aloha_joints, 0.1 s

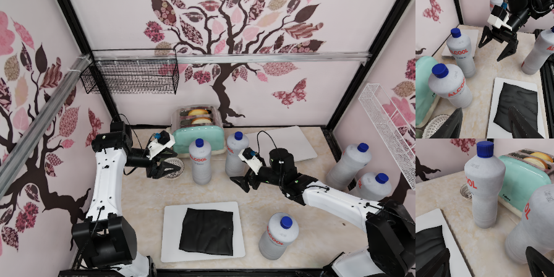R joints 32 86 51 7 -23 -13, 340 -17 200, 49 76 -42, 85 -53 1, 94. L joints 10 89 92 -84 61 79, 302 206 314, 22 -84 -49, -96 -26 1, 54. Camera -128 87 918, 66 1 -75, -1 -100 -2
[0.183, 1.562, 1.600, -1.462, 1.065, 1.379, 0.57, 0.552, 1.498, 0.891, 0.128, -0.403, -0.219, 0.99]

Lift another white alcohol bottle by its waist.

[0.183, 1.562, 1.600, -1.462, 1.065, 1.379, 0.57, 0.643, 1.569, 0.972, 0.116, -0.224, -0.114, 1.00]
